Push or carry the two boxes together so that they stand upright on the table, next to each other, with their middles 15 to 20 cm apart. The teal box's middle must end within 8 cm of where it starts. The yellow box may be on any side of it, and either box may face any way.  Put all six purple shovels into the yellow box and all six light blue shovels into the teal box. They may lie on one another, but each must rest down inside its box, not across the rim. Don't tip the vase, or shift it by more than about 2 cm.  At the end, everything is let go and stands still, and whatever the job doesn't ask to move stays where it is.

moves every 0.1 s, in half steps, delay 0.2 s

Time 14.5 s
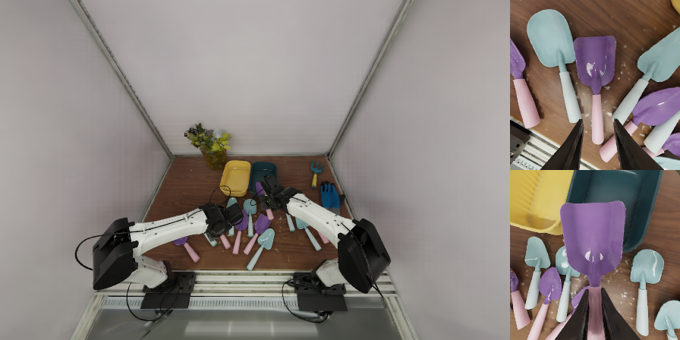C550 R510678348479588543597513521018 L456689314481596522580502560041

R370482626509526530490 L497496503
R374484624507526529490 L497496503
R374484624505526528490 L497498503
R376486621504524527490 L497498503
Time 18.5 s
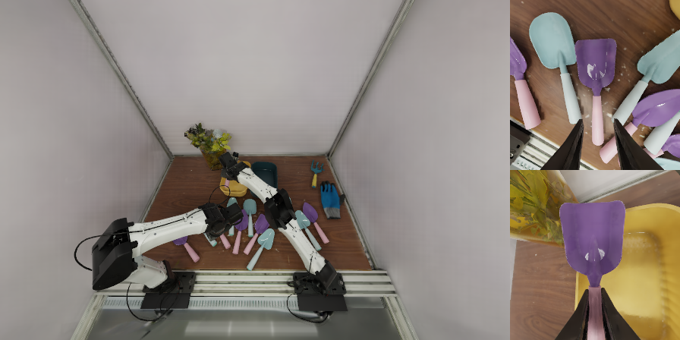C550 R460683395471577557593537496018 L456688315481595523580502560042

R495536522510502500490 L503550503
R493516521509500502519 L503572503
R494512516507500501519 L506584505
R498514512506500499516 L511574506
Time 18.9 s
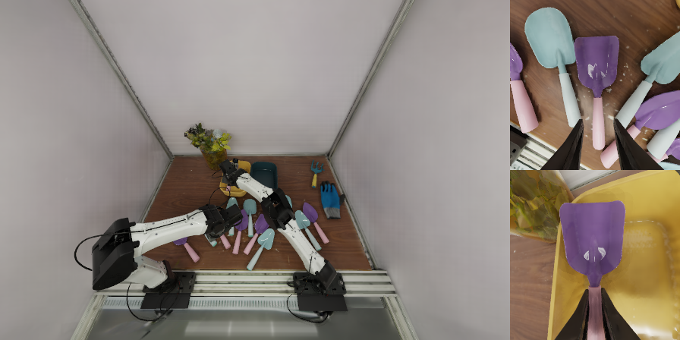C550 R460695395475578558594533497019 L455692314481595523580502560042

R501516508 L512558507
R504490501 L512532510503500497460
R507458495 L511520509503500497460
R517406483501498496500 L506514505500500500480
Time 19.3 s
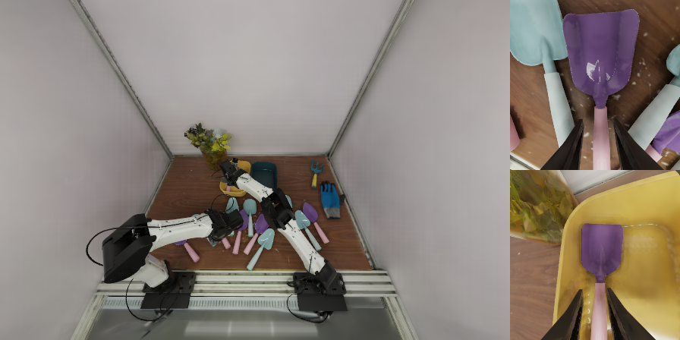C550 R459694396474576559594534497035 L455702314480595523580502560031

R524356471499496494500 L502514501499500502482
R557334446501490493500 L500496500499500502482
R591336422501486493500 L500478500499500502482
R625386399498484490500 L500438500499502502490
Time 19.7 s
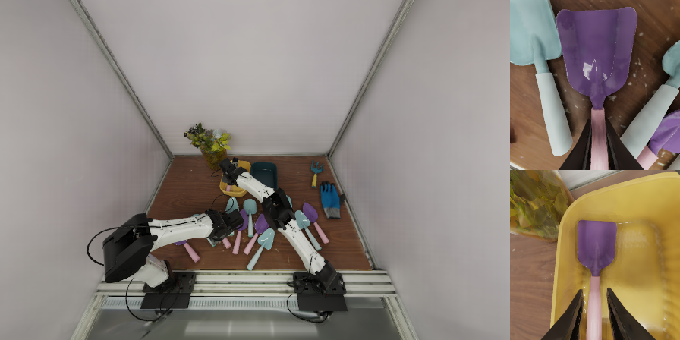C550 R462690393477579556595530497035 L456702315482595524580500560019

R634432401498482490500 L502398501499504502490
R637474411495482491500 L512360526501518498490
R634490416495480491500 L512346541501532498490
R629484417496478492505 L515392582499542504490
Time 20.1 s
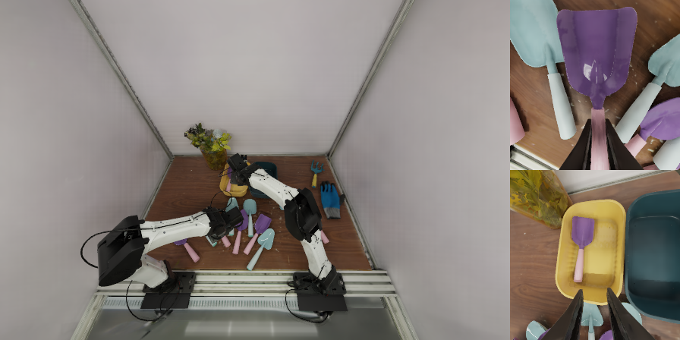C550 R481673375478583552597523503035 L457693316483595525580499560019

R624472413499478494505 L521440616496548507490
R622468412499476494500 L532486641495554509490
R625474409498476493500 L547512653495558506490
R629484404495476491500 L560514656497562500490
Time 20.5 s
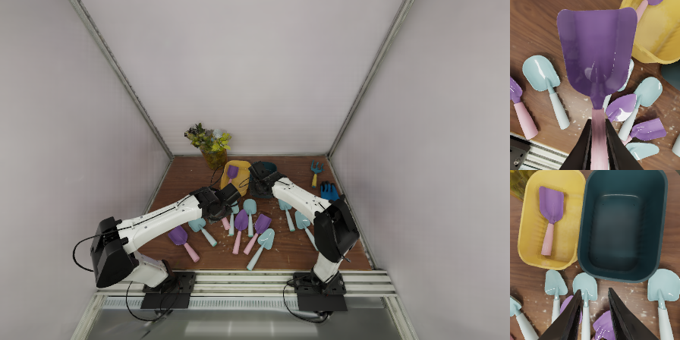C550 R504673359481587545598517509039 L460675332489594531588494548019

R634494395490476487500 L571504665502562494490
R633498390487474487500 L576498672505562491490
R634502385486474486500 L576500672505562491490
R632504381484472484505 L568506653504558493490
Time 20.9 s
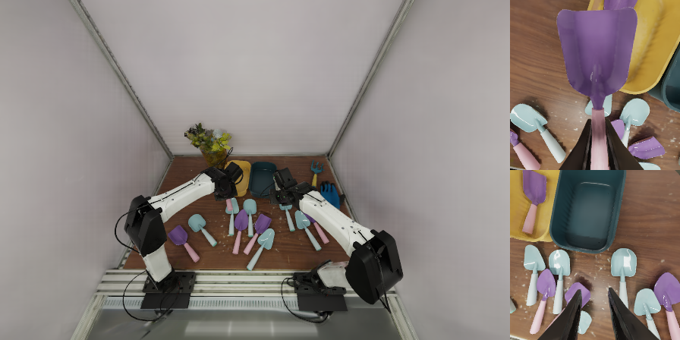C550 R527670345482588544598512515039 L465677357494595531596498527019

R631508377482470485505 L559512629501554496490
R625524375482468485500 L547516588497544497490
R619540375479466485500 L538516560496536499490
R577578398479464488500 L526518525493526499490
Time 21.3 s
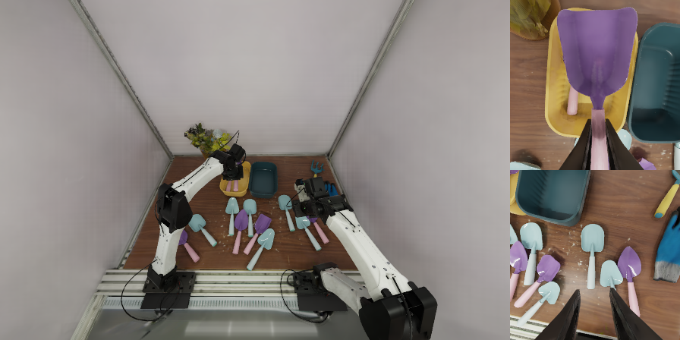C550 R551668330487591540598505520044 L473676384505593536600493504019

R537602427481464492500 L519518505493518499490
R500598459485464496500 L514518493491512498490
R493574486496474499500 L514516499494508498490
R495532509504484501500 L516514503495506496490
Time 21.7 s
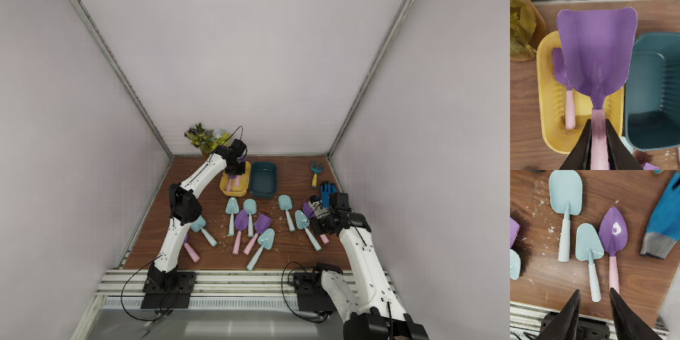C550 R566681315491596528596501528044 L475676389508594534600494494019

R496512515506490502500 L516514508498506496490
R494500511505494504500 L518518507498506496490
R493500505503496505500 L516520506498506496490
R494500501 L516520506498504496490
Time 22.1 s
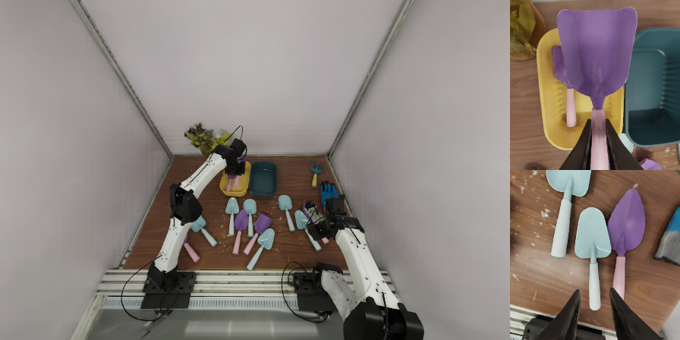C550 R566687314491596526593500536044 L475676388508594533600494493019

R493500499 L516520506498504496490
R493500496 L516520506498504496490
R493500496 L516520506498504496490
R491500495 L516520506498504496490
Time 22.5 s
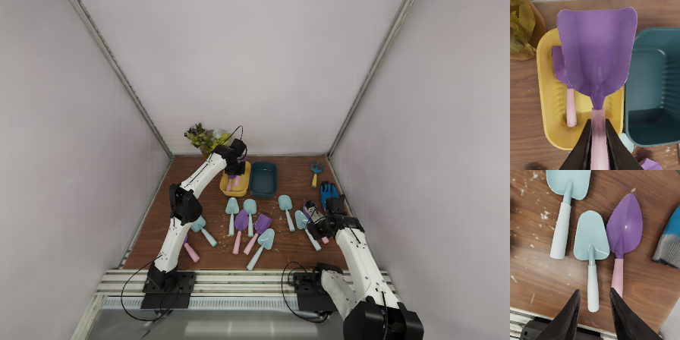C550 R566687315491596527593499537044 L475676388508594533600495493019

R491500495 L515518507498504496490
R493500496 L513516506
R493500496 L511506506
R491500495 L509494508
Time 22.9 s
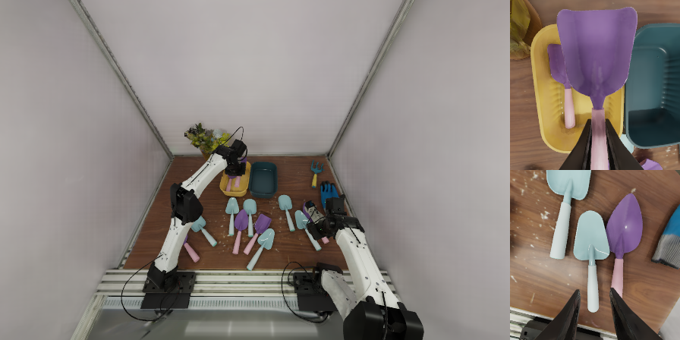C550 R566687315491596527593499537044 L476678388508595531599494492019

R493500496 L509490508504502495490
R491500495 L509490508504502495490
R490500497 L508490506
R491500495 L506490508
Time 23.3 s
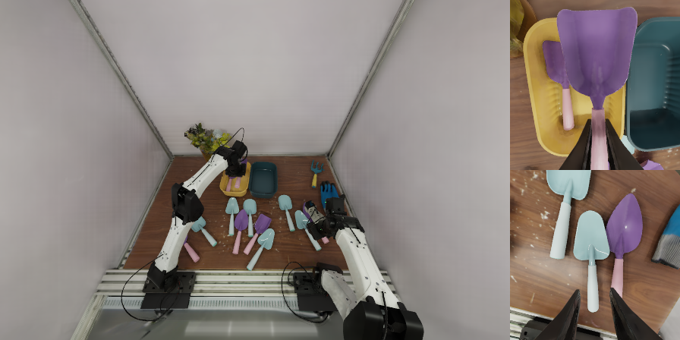C550 R566687315491596527593498537044 L476680388508595530599494492019

R491500495 L506490508
R491500495 L505490507
R493500496 L505490507
R493500496 L505490507
R493500496 L505490507
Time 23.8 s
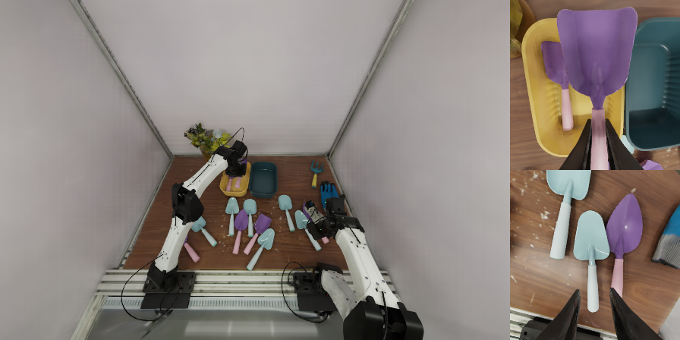C550 R566687315491596527593499537044 L477679388509595530599493491019

R493500496 L505490507
R493502496 L505490507
R493502496 L505490507
R494500495 L503492505
R494500495 L503492505
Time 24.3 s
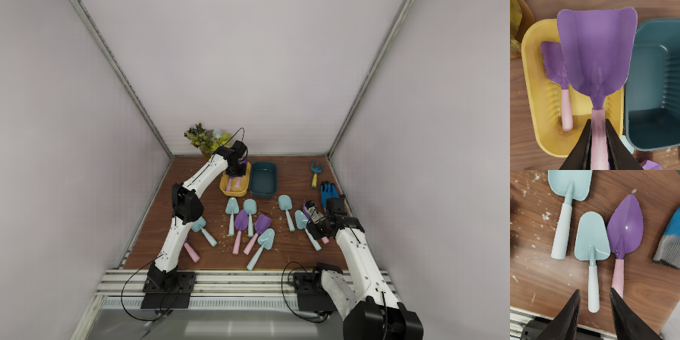C550 R566687315490596527593499537044 L477679388510595530599493491019

R493500496 L502494504
R493502496 L502494504
R493502496 L500494503
R496526499 L504514514
R496550502499502502500 L506536524503500500490
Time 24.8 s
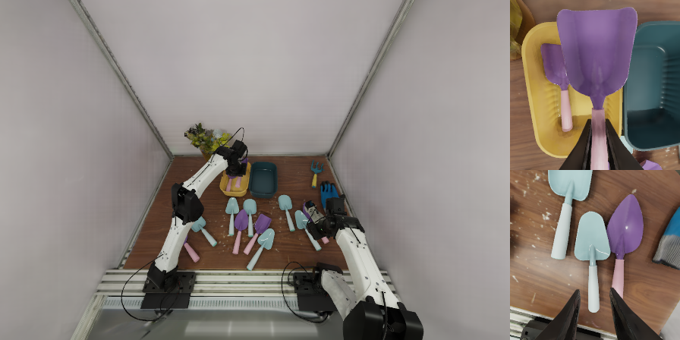C550 R566687315490596527593499537044 L477679389510594531599492491019

R496572502 L507566526
R496574507 L504588524504498501490
R500556516 L501594514
R500540518507502501500 L500582513
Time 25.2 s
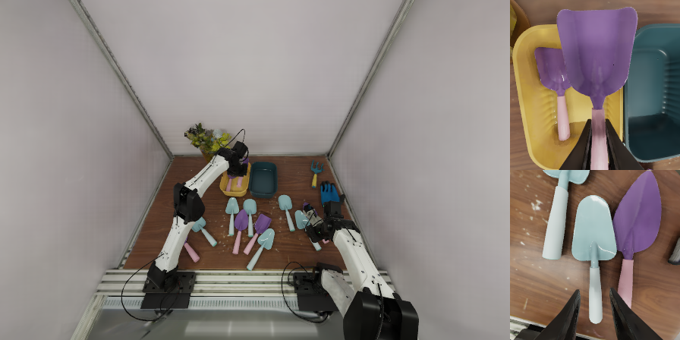C550 R566696313489596524593501537044 L478684391511594532599492490019

R502518520510502500460 L503542518510498498490
R500508516507500501460 L503522521511498496490
R500502510504500501476 L502508517510498498518
R499502504502500501482 L501502511507498498518
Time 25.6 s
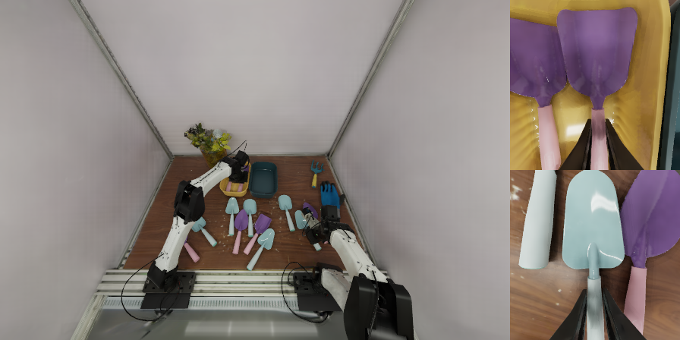C550 R566702314489596525593501537025 L478698390509595530599493490019

R497486500500502503482 L498496509506498499515
R497470497499502502482 L495496503
R497434497 L493470496
R499400502 L491444492
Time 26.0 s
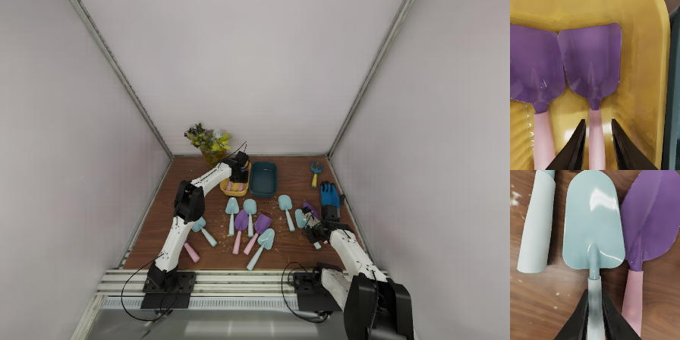C550 R566702316490596527593500537020 L479699392511594533599491490035

R488368511500508503490 L490392484
R477358509495514506490 L491346477500500503500
R443394534489518507490 L489348429
R420436559486524507490 L487376378494500508500
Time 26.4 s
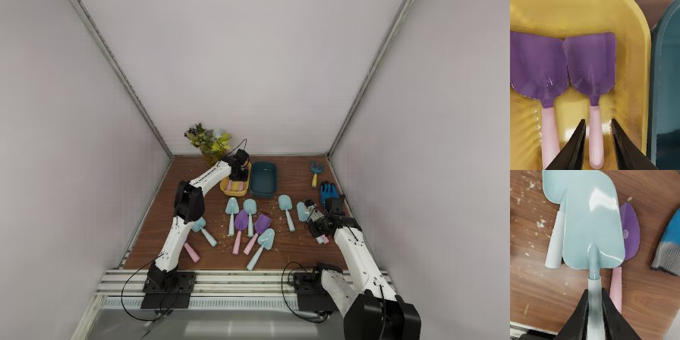C550 R565686320490594532593498536020 L479692393511593534599491490035

R404480581484528507490 L481444323486500514500
R407498600488536505490 L498462311492500509500
R410492618499540504490 L504472316498498506505
R405480634509540505490 L506470336506494502505
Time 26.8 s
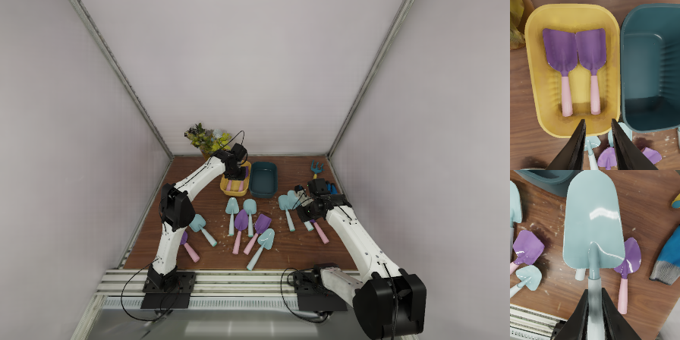C550 R551677330488596525594503533020 L477676376509595530599495488035

R402480640511538506490 L504468348510492500500
R401484639509536505490 L498474345508490499500
R400486636506534505490 L497476341507490501500
R401488631506532505490 L494478342507490501500
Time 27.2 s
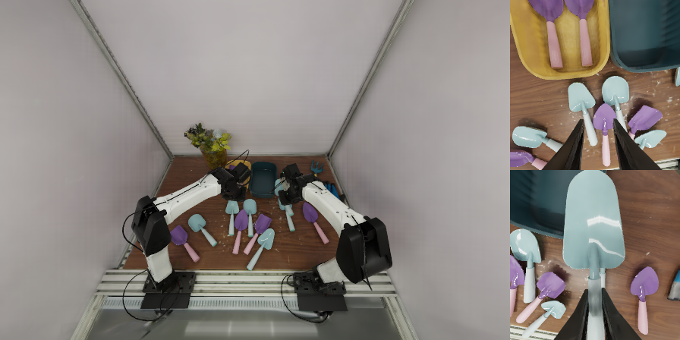C550 R535678349490596525598505521020 L478675346506596527599498485040

R402490624505532504490 L491498345506488502505
R407494615500532503490 L483518345502488504505
R420498597497528500490 L475554389501486506500
R431502580496526499490 L475582433502484507500
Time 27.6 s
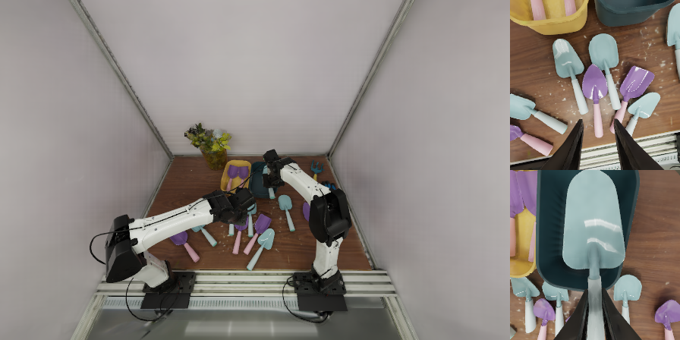C550 R516677372490595530599508509020 L481674319507596528598498482043

R456504550493522496490 L481578476505484504500
R472506531491518495490 L490564497507486501500
R493508505489512494490 L499536504507492498500
R506508492491508492490 L497520503506494499500
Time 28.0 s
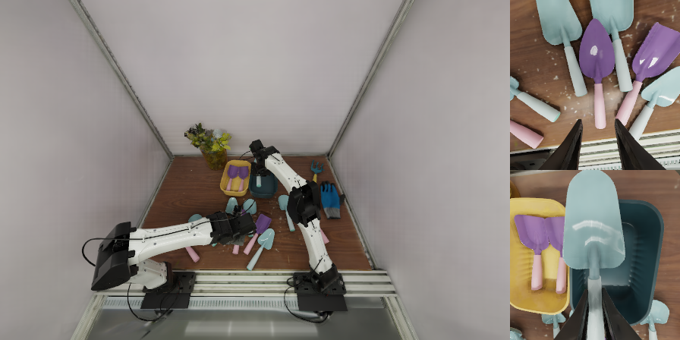C550 R503676388489594533599512499020 L478685307502597526599502485044

R513510482491506492490 L494508501506496502500
R509506489495504493490 L488506498505496504500
R505502494497504495490 L484506497503496505500
R504502498499504494490 L483508496502496507500
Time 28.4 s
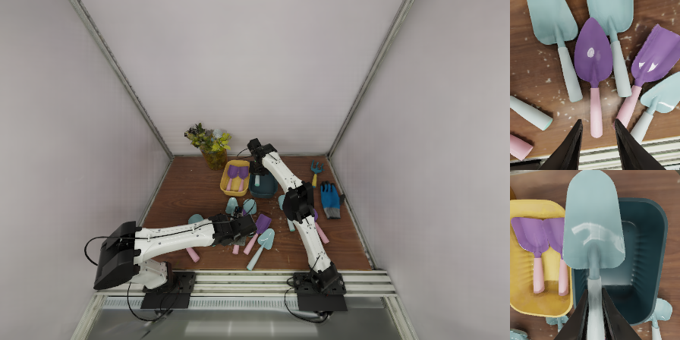C550 R502677389491595529599511496020 L479688308505596528599499486044

R504502498 L481508495502496507500
R504506498 L481508495502496507500
R501506498 L481508495502496507500
R501506498 L481508495502496507500
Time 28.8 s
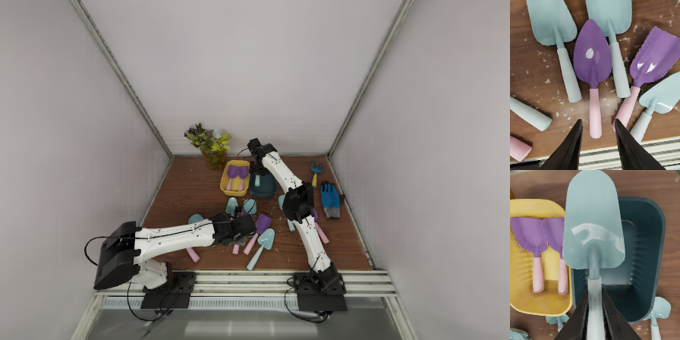C550 R503677388492595529599510495020 L480688308505596528599499486044

R501506498 L481508495502496507500
R501506498 L484506494502498507500
R501506498 L488502495
R501506498 L491498498
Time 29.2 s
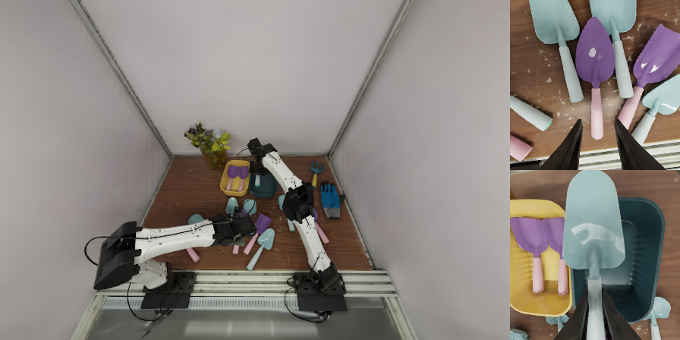C550 R503677388492595529599510495020 L479689308504596528599500487044

R501506498 L491498498
R501506498 L491500498
R501506498 L491498498
R501506498 L491500498
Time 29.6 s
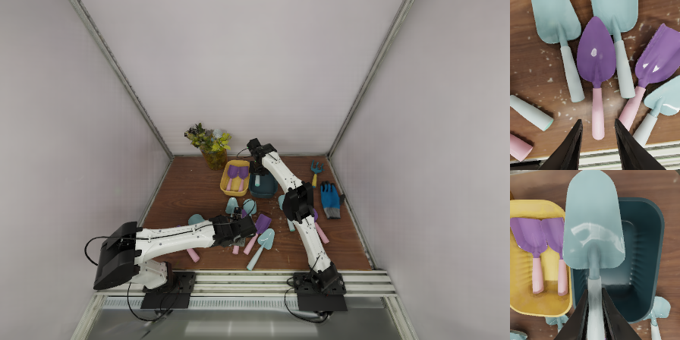C550 R503677388492595530599510495020 L478689308503596529599501487044

R501506498 L491500498
R501506498 L493500496
R501504498 L493498496
L493498496
L493498496
L493498496
L493498496
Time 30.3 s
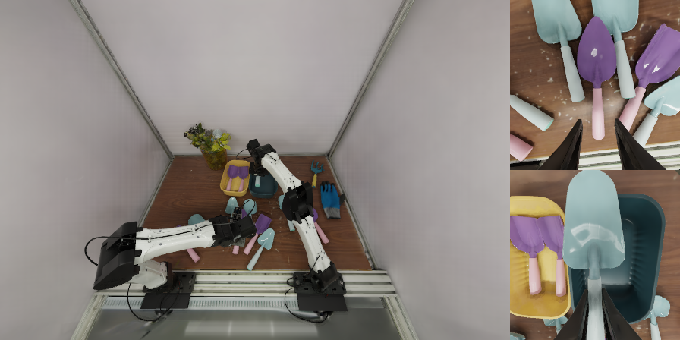C550 R503678388494596529600508494020 L478689308503596529599501488044

L494498498
L496498499
hold
hold
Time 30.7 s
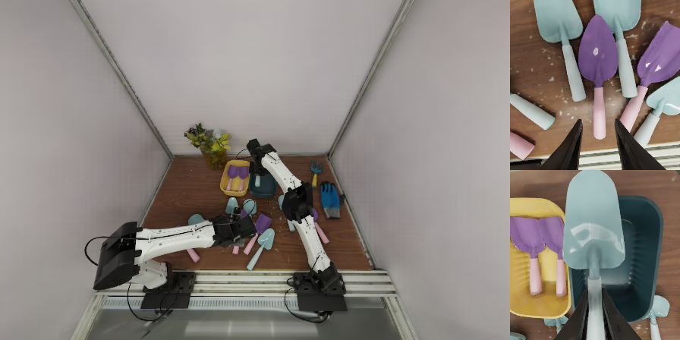C550 R503677388494595529599508494020 L478689308502596529599502487044

hold
R495524506500500497490 L503522500
R491546514499500492490 L506548499
R490576515499500489490 L508570499
R493596515501500486490 L512582502
